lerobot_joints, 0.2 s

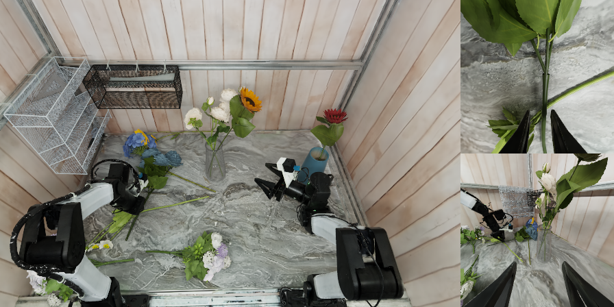R joints 1 82 28 53 -55 0, 345 -168 226, 58 82 -1, 82 -58 -1, 70. L joints 1 97 54 -34 4 21, 331 300 34, 24 -7 -97, -34 -94 -2, 29. Camera -117 -42 901, 63 -2 -77, -3 -100 0
{"right_j1.pos": 0.6, "right_j2.pos": 81.8, "right_j3.pos": 27.9, "right_j4.pos": 53.4, "right_j5.pos": -54.7, "right_j6.pos": -0.4, "right_grip.pos": 75, "left_j1.pos": 1.3, "left_j2.pos": 96.7, "left_j3.pos": 54.3, "left_j4.pos": -33.8, "left_j5.pos": 4.5, "left_j6.pos": 20.6, "left_grip.pos": 31}

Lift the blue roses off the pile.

{"right_j1.pos": 0.6, "right_j2.pos": 81.8, "right_j3.pos": 27.9, "right_j4.pos": 53.4, "right_j5.pos": -54.7, "right_j6.pos": -0.4, "right_grip.pos": 75, "left_j1.pos": 0.6, "left_j2.pos": 98.2, "left_j3.pos": 52.2, "left_j4.pos": -29.6, "left_j5.pos": 5.4, "left_j6.pos": 20.1, "left_grip.pos": 31}
